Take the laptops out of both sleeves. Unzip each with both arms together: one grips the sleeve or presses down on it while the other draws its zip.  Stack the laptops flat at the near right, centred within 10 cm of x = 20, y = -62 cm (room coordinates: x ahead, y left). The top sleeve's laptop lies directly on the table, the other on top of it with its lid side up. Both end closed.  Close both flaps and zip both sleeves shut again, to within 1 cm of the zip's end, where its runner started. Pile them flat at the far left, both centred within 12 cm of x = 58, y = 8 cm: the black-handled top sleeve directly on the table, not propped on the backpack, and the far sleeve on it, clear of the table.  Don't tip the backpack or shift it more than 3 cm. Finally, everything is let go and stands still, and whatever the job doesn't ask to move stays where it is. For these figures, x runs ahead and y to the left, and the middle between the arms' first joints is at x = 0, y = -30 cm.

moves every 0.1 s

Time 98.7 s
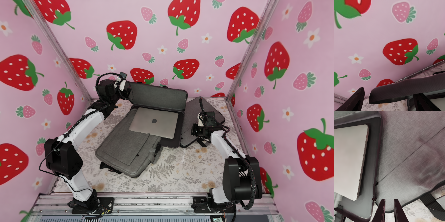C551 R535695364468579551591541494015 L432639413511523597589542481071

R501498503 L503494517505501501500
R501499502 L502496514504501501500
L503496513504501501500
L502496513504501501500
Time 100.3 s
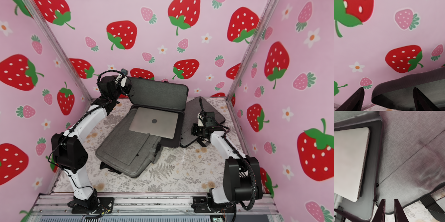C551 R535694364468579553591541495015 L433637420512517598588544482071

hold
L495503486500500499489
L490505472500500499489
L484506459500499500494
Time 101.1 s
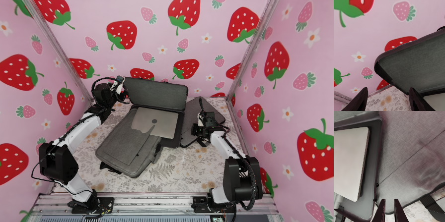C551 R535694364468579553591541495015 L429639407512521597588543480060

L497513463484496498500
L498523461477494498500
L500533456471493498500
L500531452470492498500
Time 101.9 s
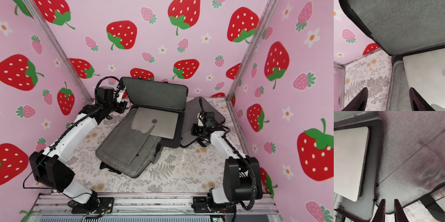C551 R535694364468579553591541495015 L429653390506559581591530471060

L497539454470491499500
L498544456469491499500
L499551459468491500500
L500557460467492500500
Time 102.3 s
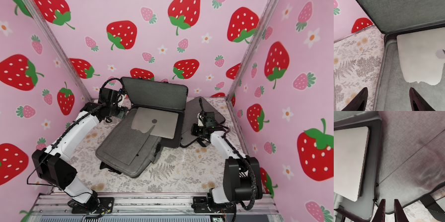C551 R535694364468579553591541495015 L429664380501579561594520472060

L500542467475494500500
L502538469476494500500
L503537471476494500500
L503531475480495500500
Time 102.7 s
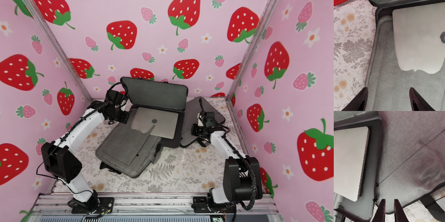C551 R535694364468579553591541495015 L430676375500590544595514473060

L504538474478495500500
L504537474478495500500
L504535475478495500500
L503532477480495501500
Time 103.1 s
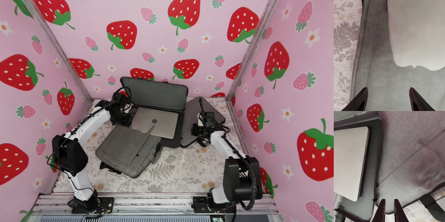C551 R535694364468579552591541495015 L431687373500596528596508474060

L502526478483496501500
L501520480485496501500
L501516481487497501500
L500513482488497502500
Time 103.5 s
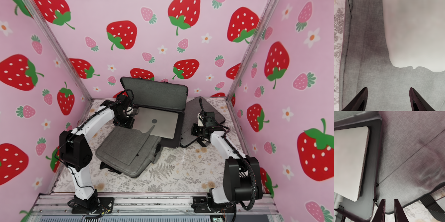C551 R535694364468579552591541495015 L433693372500598519597504476060

L499512482489497502500
L498511482489498502500
L498511482489498502500
L498511482489498502500
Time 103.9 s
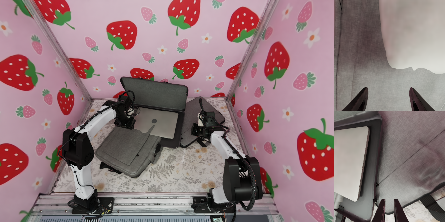C551 R535694364468579552591541495015 L433696371501599515597503476060

L498509483490498503500
L498506482491498503500
L497503483492498503500
L496502483493498503500
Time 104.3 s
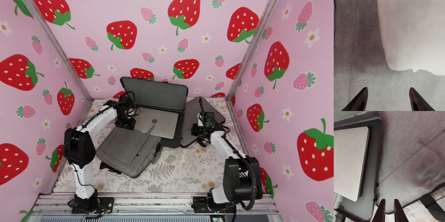C551 R535694364468579552591541495015 L434698371501599513597502477060

L496502483493498503500
L497502483493499503500
L496502485494499503500
L497502488495499502500
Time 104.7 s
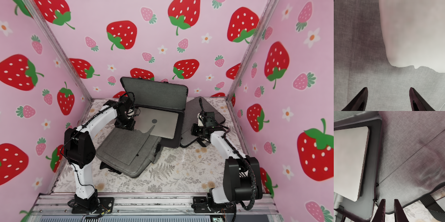C551 R535694364468579552591541495015 L433698369500600509598502478060

L498501492497500502500
L500501495
L500500498
hold
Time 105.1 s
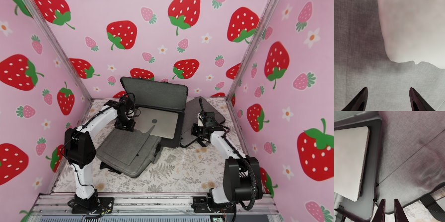C551 R535694364468579552591541495015 L433698367499600507598502478060

hold
hold
hold
R500500500500500500540 L499509501
R500500500500500500540 L499519501
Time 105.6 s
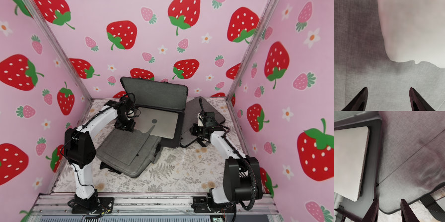C551 R535694364468579552591541495044 L433699367499600506598502478060

R500500500500500500525 L499524500
R500500500500500500506 L499523502
L500516505
L500512504
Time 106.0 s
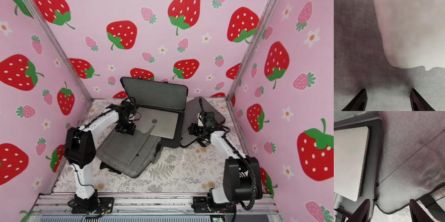C551 R535694364468579552591541495059 L432706365498600505598503478060

L499508499
L497505493
L497501486502497499500
L498494483504495499500
